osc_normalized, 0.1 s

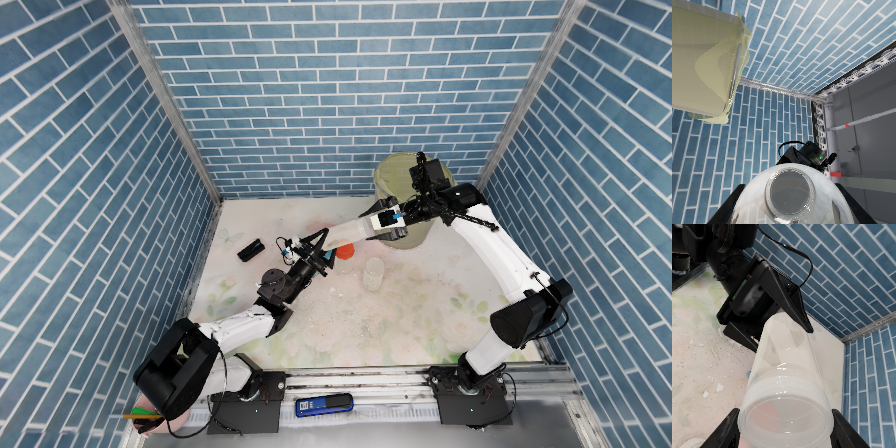R 297 -29 353, 1 89 -46, 79 27 55, 56. L 298 69 306, 72 -63 29, 1 43 90, 55. Camera -137 54 903, 63 0 -78, -2 -100 -1

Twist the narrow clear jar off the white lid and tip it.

[0.000, 0.000, 0.000, 0.003, 0.068, -0.033, 0.70, 0.002, 0.000, -0.001, 0.000, 0.000, 0.000, 0.71]
